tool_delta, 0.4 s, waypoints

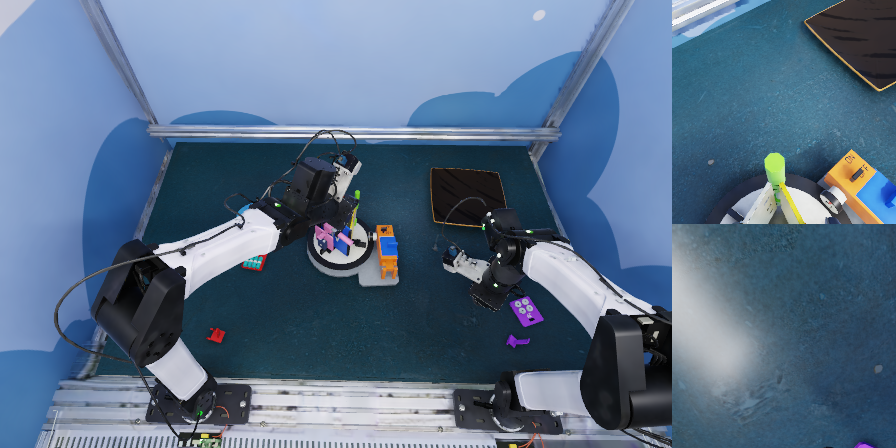R 319 774 338, 1 100 8, 63 -7 78, 26. L 24 650 514, 51 57 64, 78 1 -63, 31. Camera 847, 0 82 57, 100 0 0

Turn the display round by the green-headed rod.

R400482503507456490501 L502500506502500498499
